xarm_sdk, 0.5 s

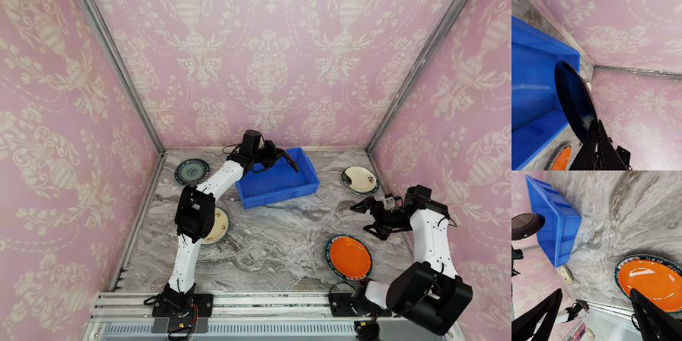R 244 -320 171, 40 50 -77, -51 -58 -64, 94. L 522 -59 221, 46 -81 -35, 19 -29 94, 4. Camera -115 51 893, 63 0 -78, 0 -100 0
right.set_servo_cartesian([244.5, -320.1, 171.4, -140.4, 1.1, -40.1])
right.set_gripper_position(844)
left.set_servo_cartesian([522.5, -59.1, 220.6, 110.5, 1.2, 30.1])
left.set_gripper_position(35)

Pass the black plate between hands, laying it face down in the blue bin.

right.set_servo_cartesian([244.3, -320.3, 171.3, -140.4, 1.1, -40.1])
right.set_gripper_position(850)
left.set_servo_cartesian([533.4, -87.9, 155.9, 109.3, 0.7, 29.9])
left.set_gripper_position(0)
